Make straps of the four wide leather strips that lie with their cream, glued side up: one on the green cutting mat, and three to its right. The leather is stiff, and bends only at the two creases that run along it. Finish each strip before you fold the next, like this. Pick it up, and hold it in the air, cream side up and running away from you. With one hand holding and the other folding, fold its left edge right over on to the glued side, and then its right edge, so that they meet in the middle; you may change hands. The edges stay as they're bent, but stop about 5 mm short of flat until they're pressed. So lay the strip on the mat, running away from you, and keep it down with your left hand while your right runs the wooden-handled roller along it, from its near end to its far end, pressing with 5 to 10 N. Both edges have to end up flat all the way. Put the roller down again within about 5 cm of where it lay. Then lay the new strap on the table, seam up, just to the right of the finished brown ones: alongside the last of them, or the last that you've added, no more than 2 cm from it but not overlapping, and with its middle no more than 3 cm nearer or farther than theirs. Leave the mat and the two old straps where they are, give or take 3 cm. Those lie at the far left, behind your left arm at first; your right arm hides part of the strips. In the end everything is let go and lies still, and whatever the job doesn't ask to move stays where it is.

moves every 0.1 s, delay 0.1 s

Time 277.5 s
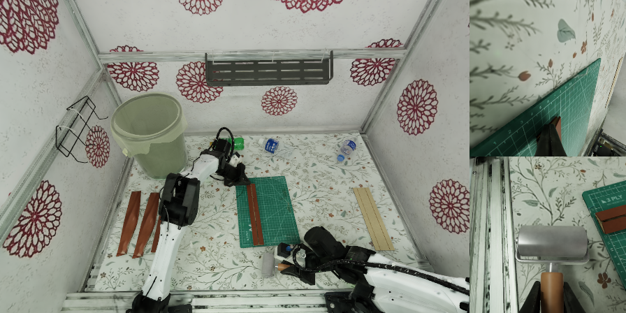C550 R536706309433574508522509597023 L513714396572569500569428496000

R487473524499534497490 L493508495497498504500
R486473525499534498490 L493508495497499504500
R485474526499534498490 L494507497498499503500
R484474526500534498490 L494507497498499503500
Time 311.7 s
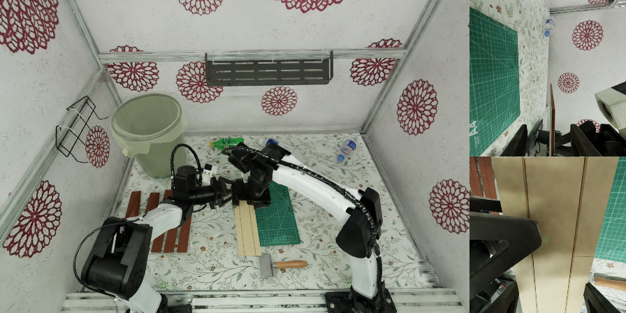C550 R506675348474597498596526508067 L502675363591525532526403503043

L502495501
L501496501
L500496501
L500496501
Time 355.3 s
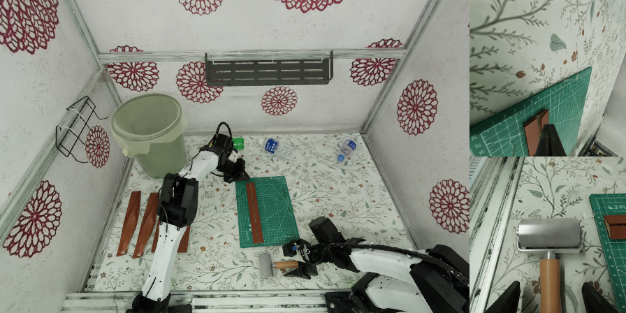C550 R538712313424565496495500600065 L512709398569572505572430504000

R491502496501497505500
R491504496501497504500
R491503498501498504500
R492500498501498504500
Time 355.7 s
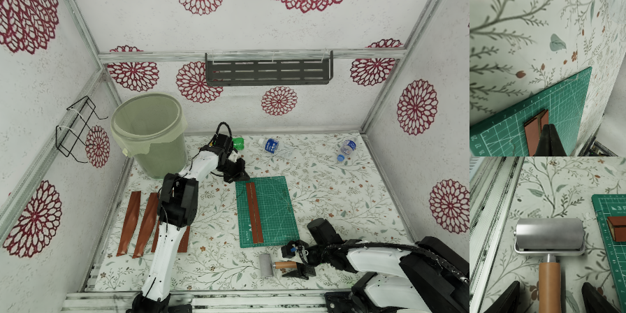C550 R537714313424564495494500600065 L512709398569572505572430504000

R494497499501498504500
R494496499501498504500
R495497498500498503500
R496497497500498503500
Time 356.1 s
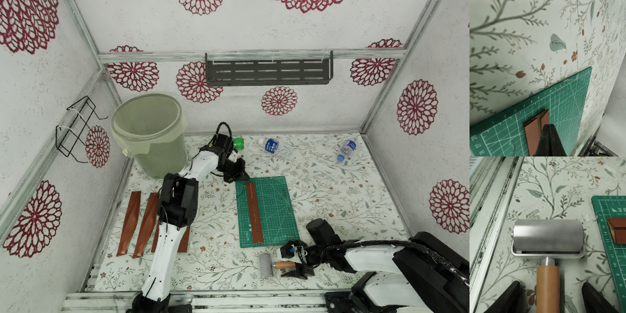C550 R536715313423563496494499600065 L512709398569572505572430504000

R496496497500498503500
R497497496
R497497496
R498498496
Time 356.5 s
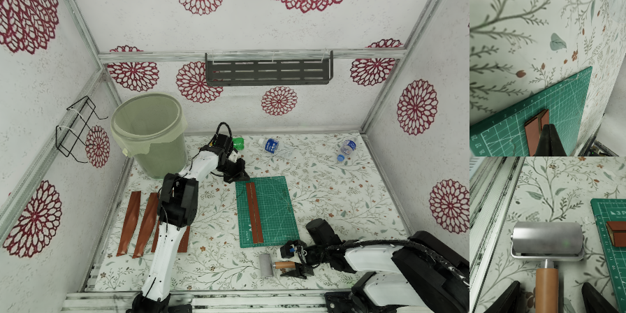C550 R535715313422562496493498600065 L512709398569572505572430504000

R499499498
hold
hold
hold
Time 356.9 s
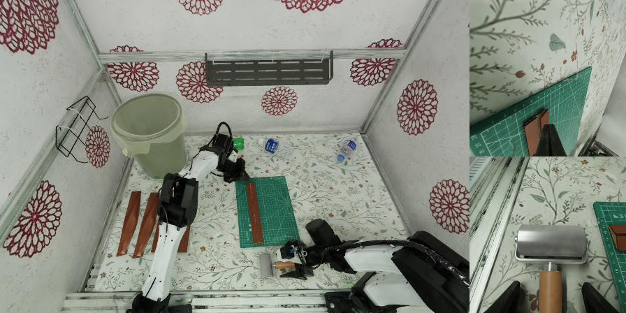C550 R535714313421561495492499600065 L512709398569572505572430504000

hold
R501500500500501499460 L500504499500503500500
R500500500500501499460 L499509498500507500500
R500500500500501499460 L499512497499507500500
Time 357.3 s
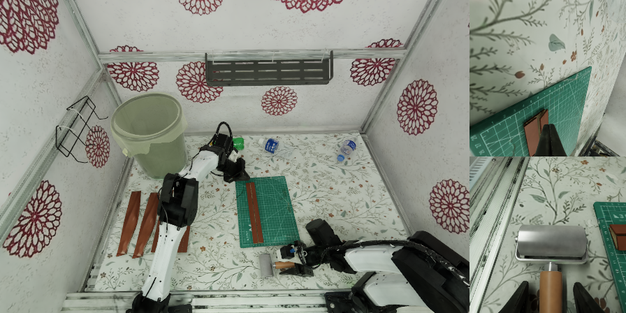C550 R535714312421561494492499600026 L512709399569572505572431501000

R501500501500500499474 L498513495498505499500
R501501501501501499478 L497512493497503499500
R501500501501500499479 L497509496
R501493501501500499479 L496509496
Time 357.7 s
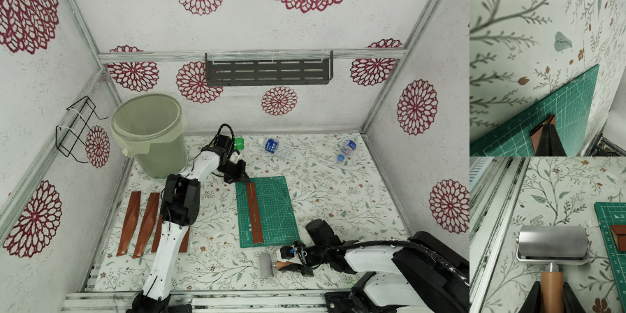C550 R535714312421561494492499600023 L513712398569572501572431499000

R501486501 L496511496
R499479501499504499490 L496512495
R496473503499507499490 L496512495
R492471506498514499490 L496511495
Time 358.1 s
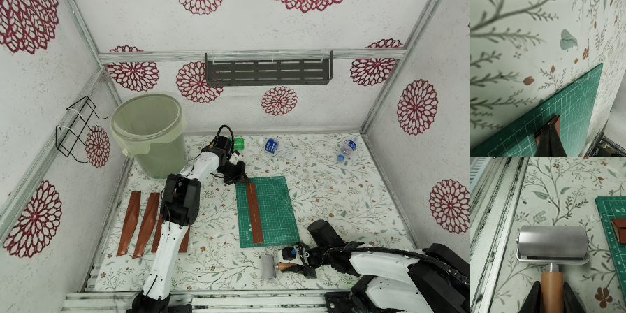C550 R537712310424565496496501600023 L512714397569572500572431499000

R491471509496520497490 L496510496
R490474511495525496490 L496509496
R490475515494528495490 L496509496
R489474518495530496490 L496509496
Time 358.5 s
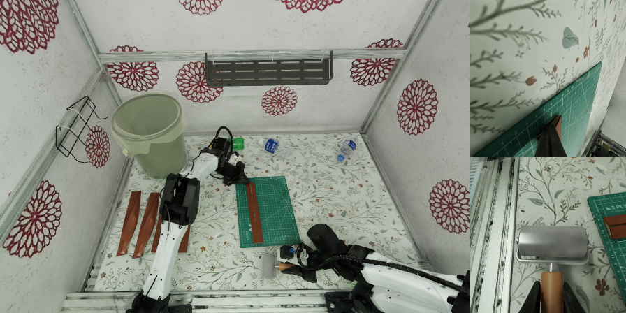C550 R536708309429570503510505599023 L512714397572570500570428499000

R488472521496532496490 L496510496
R486470523497532497490 L496509496499499503500
R484468525498533498490 L496509496499499503500
R483469527499533499490 L495509496499499504500
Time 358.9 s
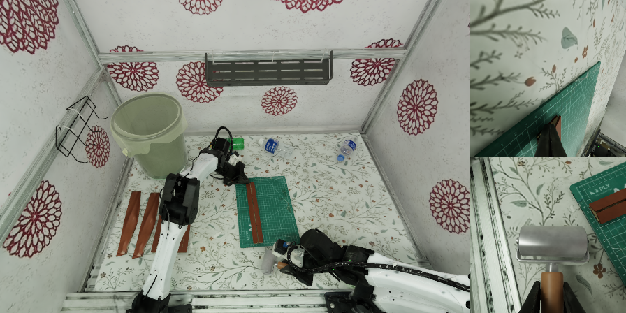C550 R536705310440579514535510593023 L512714397573569500569427499000

R482470526500533499490 L494508497499499504500
R482472526500533499490 L494509497499499504500
R481472525500533499490 L494509497499499504500
R481473526500533499490 L495509496499499504500
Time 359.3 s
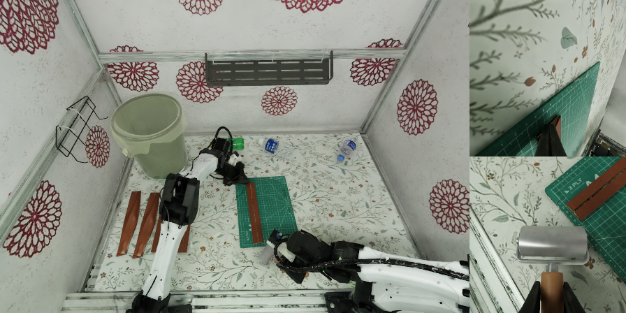C550 R533701313456586525563510577023 L512714397573569500569427498000

R481474526501532499490 L495508496499499504500
R481476526501532498490 L495509497499499504500
R482478525501532498490 L494509497498499504500
R483480524501531497490 L494509497498499504500
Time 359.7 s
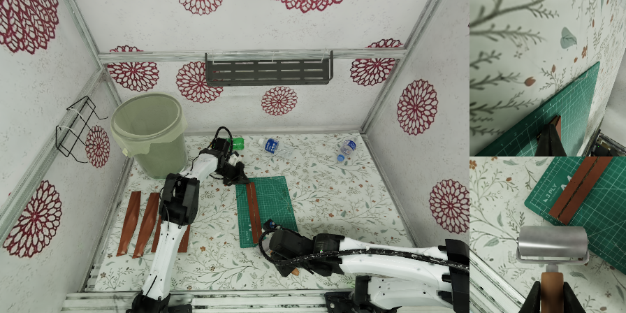C550 R530699317469590530580508559023 L512714397573568500568427498000

R484483524501531496490 L495509497498499504500
R486487523502531495490 L495509496498499504500
R487490522502530494490 L495509496498499504500
R490499521502528494490 L495509497498499504500
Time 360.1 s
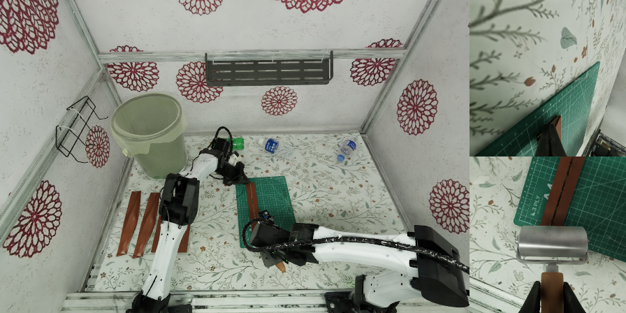C550 R525697321485594530594504534023 L512714397573568500568427498000

R491506520503525495490 L495509496498499504500
R495505518504518496490 L495509497498499504500
R498505515506512498490 L494509497498499504500
R497503514507507500490 L495508497499499504500
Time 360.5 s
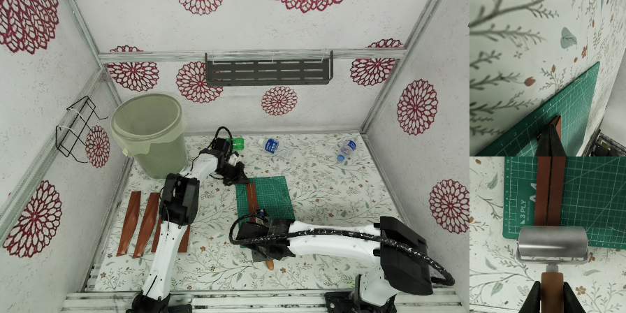C550 R523702322498596527599498515023 L512714397573568500568427498000

R496499514508505501490 L495508497499499504500
R496503514508503500490 L495508497499499504500
R498506513508502500490 L495508498499499504500
R499508513508502499490 L495508498499499504500
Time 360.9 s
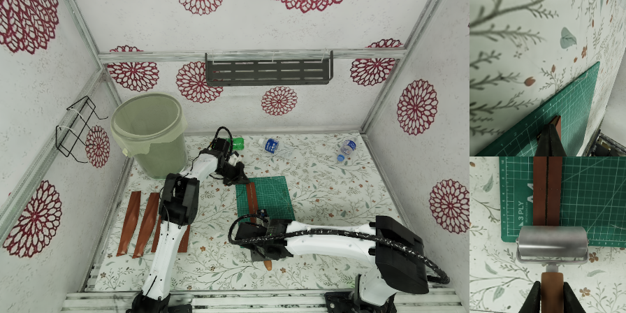C550 R522703323498596527599499511023 L512714397573568501568427498000

R498506513508502499490 L495508498499499504500
R498506512507501499490 L495508498499499504500
R498509509506501499490 L495508498499499504500
R499511507505501499490 L495508498499499504500
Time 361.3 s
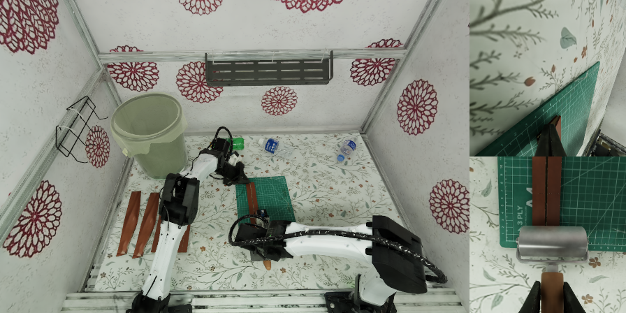C550 R522704324497595531600500510023 L512714397573568501568427498000

R499512506504500498490 L495508498499499504500
R500511504503500498490 L495508498499499504500
R500510503502500497490 L495508498499499504500
R501509502 L495508498499499504500
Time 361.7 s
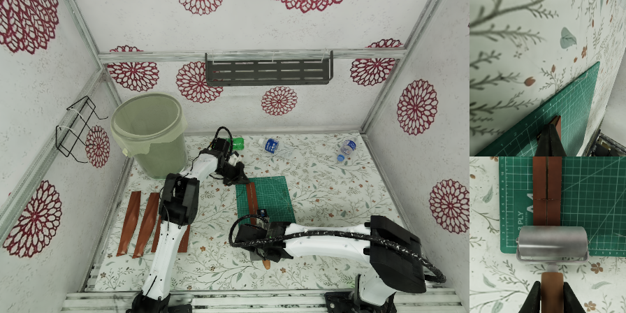C550 R522705325497594533600500509023 L512714397573568501568427498000

R501508502501500497490 L495508498499499504500
R501507501 L495508498499499504500
R501507501 L495508498499499504500
R501506501 L495508498499499504500
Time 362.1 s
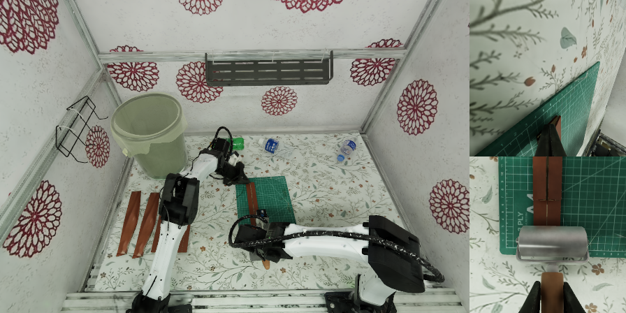C550 R522706326497594534600500509023 L512714397573568501568427498000

R502506500 L495508498499499504500
R502505498 L495508498499499504500
R502504497497499498490 L495508498499499504500
R502504496497499498490 L495508498499499504500
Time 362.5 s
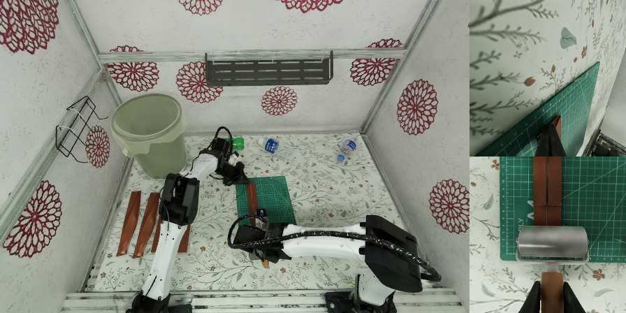C550 R521706327498593537600499508023 L512714397573568501568427498000

R502504496497499499490 L495508498499499504500
R501504502497499499490 L495509497499499504500
R500504509497498499490 L495510495499499504500
R500504514497498498490 L495510495499499504500
R499504518497497498490 L495509495498499504500
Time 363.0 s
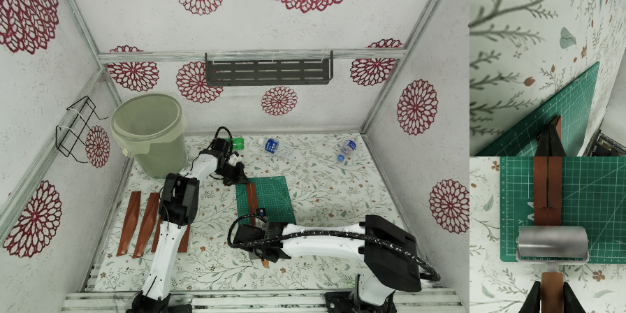C550 R521706329498593538600499508023 L512714397573568501568427497000

R499503522497497498490 L495509496498499504500
R498502524496496499490 L495510495497499504500
R499502526496496499490 L495510495497499504500
R499502527496497499490 L495510495497499504500
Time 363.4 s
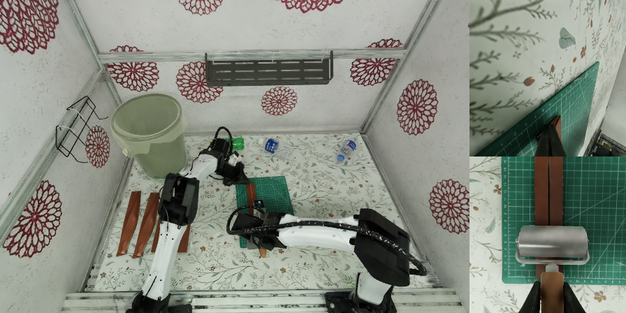C550 R520706335498593537600499508023 L512714397573568502568427497000

R499503533498497499490 L495510495497499504500
R498503540 L495510493496499504500
R499503543 L496510492496499504500
R500502537 L496509492496499504500
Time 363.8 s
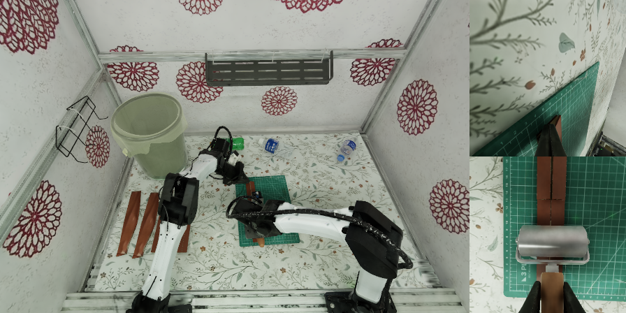C550 R519706345497594535600500509023 L512714398573568503568427496000

R500500530 L496509492496499504500
R500500529499498499490 L496509492495499504500
R500499530 L496509492495499504500
R501500533 L496509492495499504500
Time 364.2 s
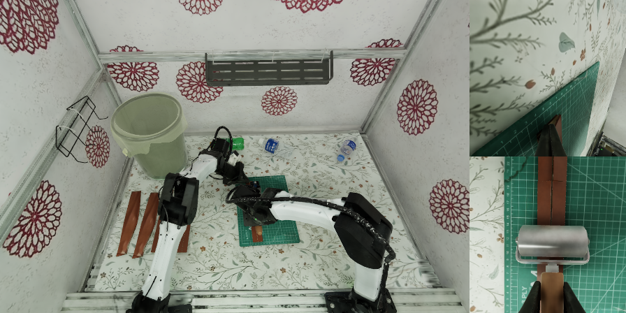C550 R518706354497594535600499509023 L512714398573568503569427496000

R500500538 L496509492495499504500
R501499535 L496509492495499504500
R501499530 L496509492495499504500
R502499527 L496509492495499504500
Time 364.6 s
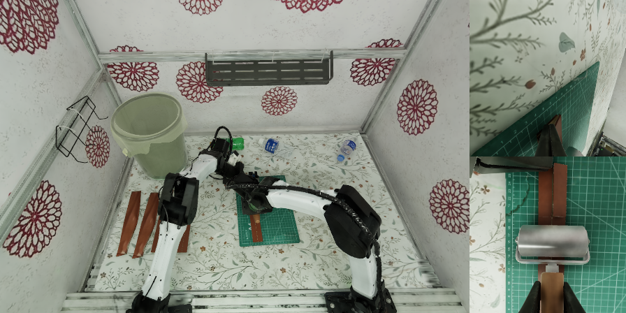C550 R517706365497593536600500509023 L512714398573568503569427496000

R503499517498498499490 L496509492495499504500
R504500515498498499490 L496509492495499504500
R504501515 L496509492495499503500
R503501515 L496509492495499503500
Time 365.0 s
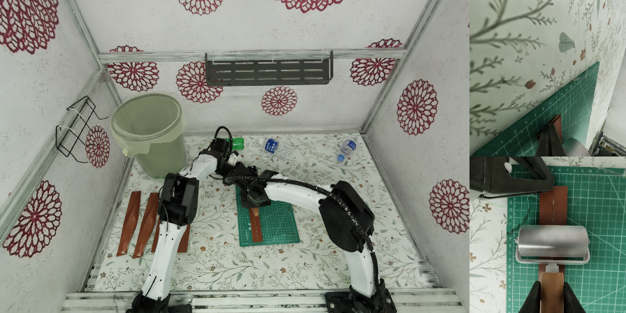C550 R516706371497593536600500509023 L512714398573568503569427496000

R504502514 L496509492495499504500
R504502511 L496509492495499504500
R505503510 L496509492495499504500
R505503510497499499490 L496509492495499504500
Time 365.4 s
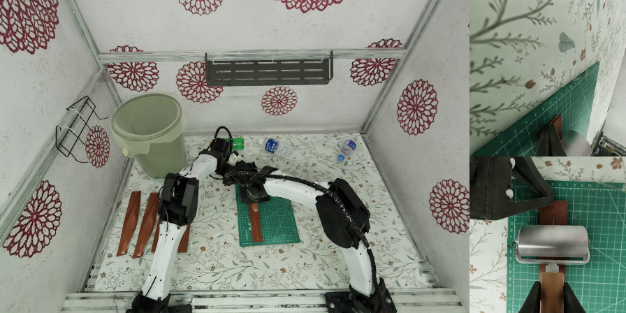C550 R516706375497593537600500510023 L512714398573568503569427496000

R505503508497499499490 L496509492495499504500
R505503507497499499490 L496509492495499503500
R505503507497500499490 L496509492495499504500
R505503505497500499490 L496509492495499504500
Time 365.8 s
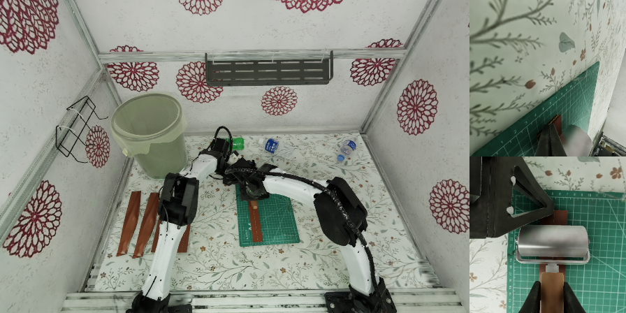C550 R515706378497593537600500510023 L512714398573568503569427496000

R506504503497499499490 L496509492495499504500
R506504502497499499490 L496509492495499503500
R506504502497499499490 L496509492495499504500
R506504502497499499490 L496509492495499504500
R506504502 L496509492495499504500
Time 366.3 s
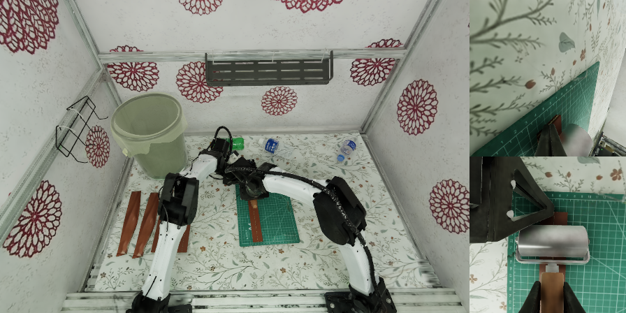C550 R515706379497593537600500510023 L512714398573568503569427496000

R505504502 L496509492495499504500
R505504501 L496509492495499504500
R504504501 L496510492495499504500
R504504501 L496509492495499503500
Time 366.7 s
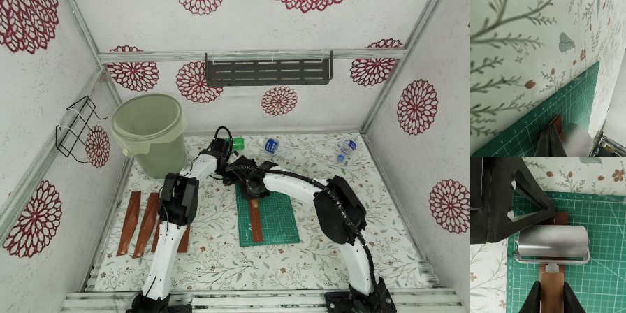C550 R515706379496594535599500512023 L512714398573568503569427496000

R505493497 L496509492495499503500
R505482493 L496509492495499504500
R512472482500501500490 L497492495495499504500
R519462471501499501490 L498474499495499504500
R522462463504491503490 L498475499496500503500
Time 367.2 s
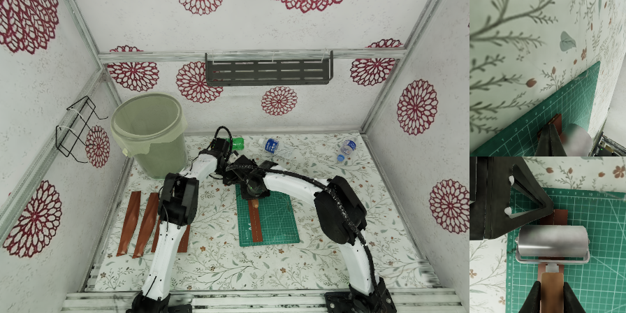C550 R517706377496594533599500512023 L511714398571571502571429498000

R518461463507484506490 L502478501
R508461471512478510490 L505485501500501496500
R497461481516475515490 L507487503501501495500
R490461487518473518490 L509485506503501493500
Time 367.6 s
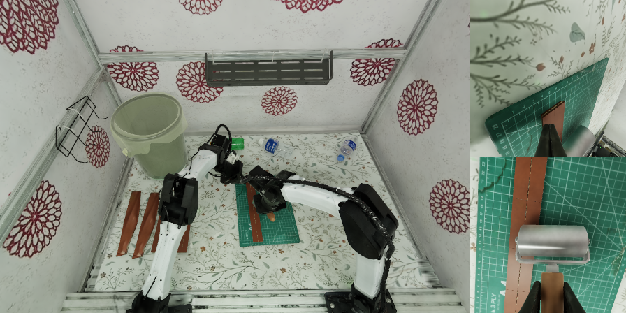C550 R528705361495597525597499525023 L509712396565576499576435502000

R486460489519472519490 L509485507504501493500
R483459491520471520490 L508487505503501494500
R483460491521471521490 L506489505503501495500
R484462490520471521490 L505491504502500497500
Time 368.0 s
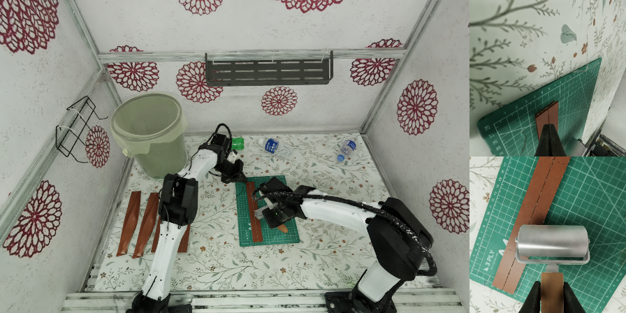C550 R531705350480595525587506549023 L510710397568573499573432501000

R484463490520471521490 L503495503
R483463490520471522490 L501498501
R482464489520471522490
R482465488520470523490
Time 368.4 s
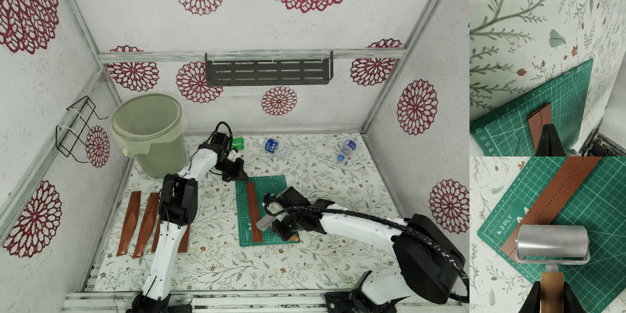C550 R535705340462590521568512572023 L511709398570572500572430500000

R481465487520470523490
R481466486520469523490
R481467485519469523490
R481468484519468523490 L496494495501499505500
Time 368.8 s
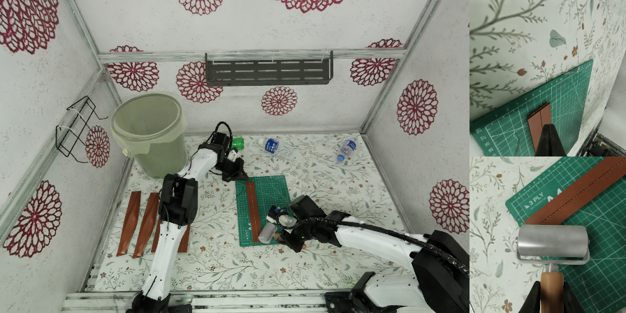C550 R536706332450585515550514586023 L511709398570572500572430500000

R481469482519468523490 L492489491503498510500
R482471481519468523490 L489482481504496518500
R483472480518468524490 L488471475507495523500
R484476477518468523490 L492467472510494526500
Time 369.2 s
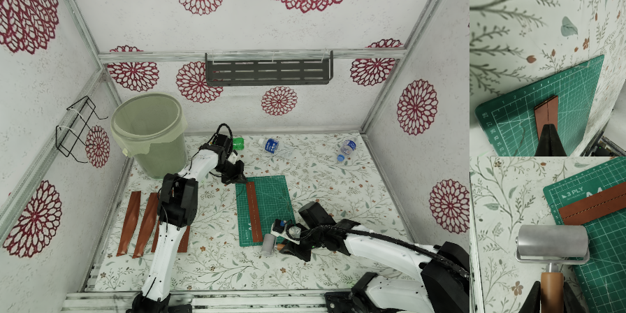C550 R538707323439579504524513596023 L509709393563578501578437501000

R485479474517468523490 L494471469510493528500
R484487475515476521490 L497484468509491529500
R484494479513484519490 L498494468508490530500
R483494491512490517490 L498500470507489529500
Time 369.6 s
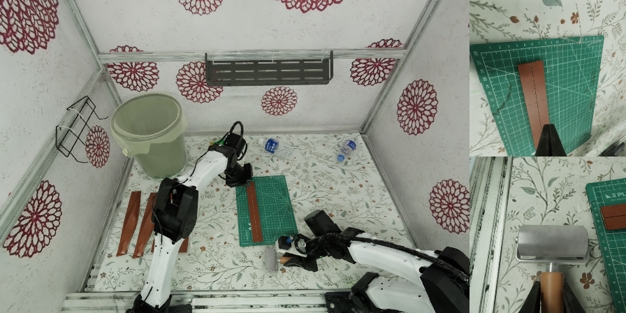C550 R539710313433574493501510599023 L513699382543590510590457498000

R479489501512492516490 L497501475507489527500
R482489503509494513490 L493499481507490523500
R484490503507495511490 L489497486506490521500
R487492502506496509490 L488496489506491518500
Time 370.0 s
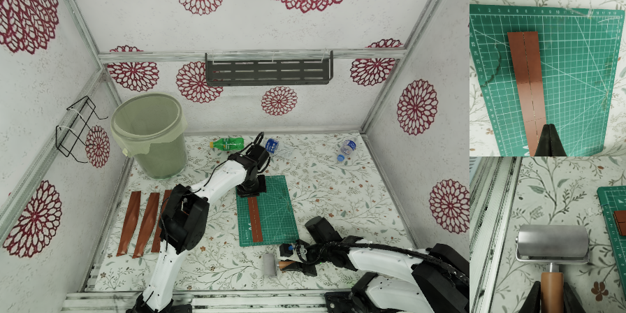C550 R537713312428569494496505600023 L518701373522596517597478500000

R489492502506497508490 L488495491505492516500
R491493501506498507490 L490494494505494513500
R492494501505498505490 L492494495505495512500
R492495501504498505490 L492496495504495511500
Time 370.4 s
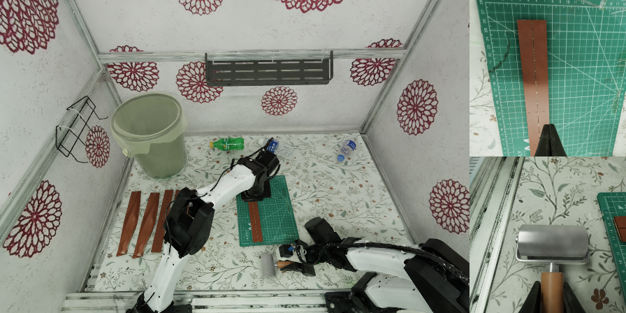C550 R536713312426567494494503600023 L519701369510597521599489504000

R493495501504499504490 L492498496503496511500
R495497500503499503490 L490500498502496509500
R496499500503500503490 L489502500502497508500
R496499500503500502490 L487506500501497507500
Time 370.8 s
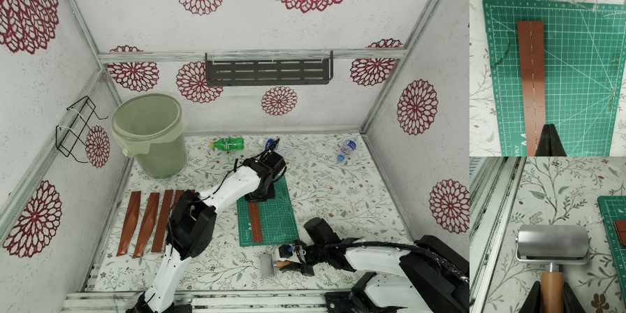C550 R535714312424565493493502600023 L520698368506597524599492506000

R497498500503500502490 L488506500501498507500
R498498500 L488506500500498506500
R498498500 L489506499500498506500
R499497500 L490506499500499506500
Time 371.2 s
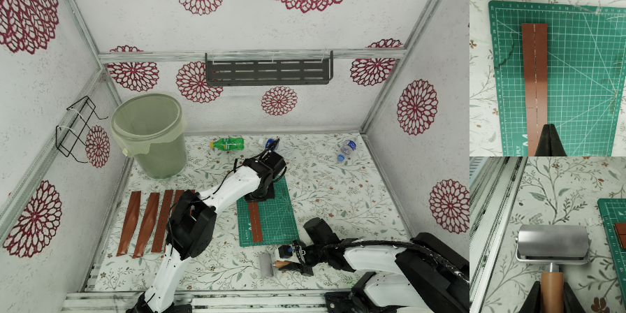C550 R535714313424564494492501600023 L519698369504597526600494507000

R499497500 L492506499499499505500
R499497500 L494506498499500503500
R499497500 L497504498
R499498500
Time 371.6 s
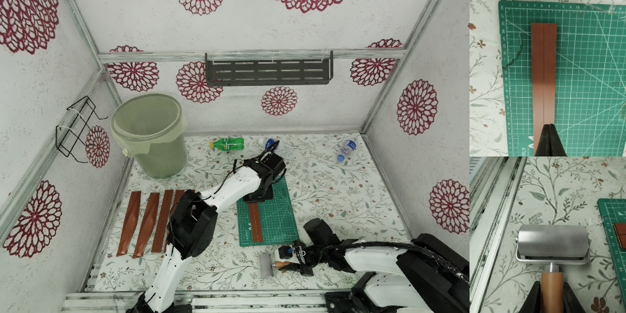C550 R535714312424565495493499600023 L517700368499597525600499508000

R498497500 L501498501
R498498500 L501498501
R498498500 L501498501
R498498500 L501498501
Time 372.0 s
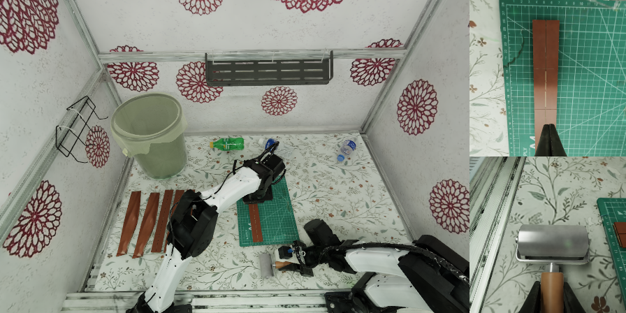C550 R535714312424565495493499600023 L517700368499597525600499508000

R499498500 L501498501
R499498500 L501498500
R499498500 L501498500
R499498500 L501498500
R498498500 L501498500
R499498500 L501498500
R499498500 L501498500
R499498500 L501498500
R498498501 L501498500
R498498501 L501498500
R498498501 L501498500
R498498501
R499498501500499501540 L501498500500500500540
R499498501500499501540 L501498500500500500540
R499499501500500500540 L501498501500500499540
R500500502501500499529 L501498501501500499517
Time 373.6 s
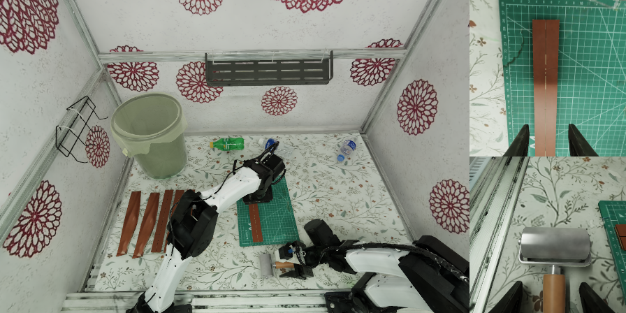C550 R534713312423564494492500600063 L517700368499597524600499508043

R500501503501501499523 L501498501501500499509
R501501502501501499509 L501498501
R501502502
R502502501
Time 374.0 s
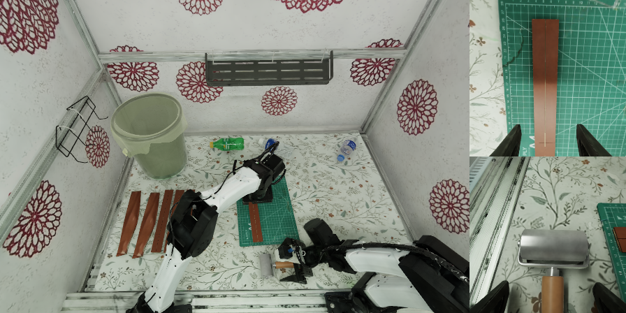C550 R534713312423563494492500600088 L517701368499597524600499508056

R502502501
R506488501 L498507496494500500500
R511474501 L497517493488500499500
R516462501 L498524493485501499500
R522464497497500497500 L496533494482501500500
R523477488493498495500 L494538493482501501500
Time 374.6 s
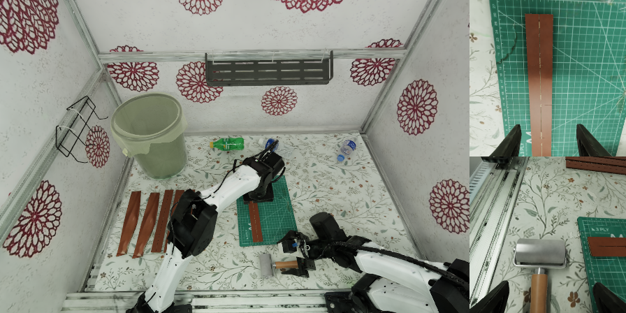C550 R535702316421561501495491599088 L518701368503598519600495507056

R523486482490497494500 L494534492485501502500
R521489481490496495500 L495526492488501502500
R518488484492497497500 L497520495491500501500
R514488485493497499500 L497519496493500501500
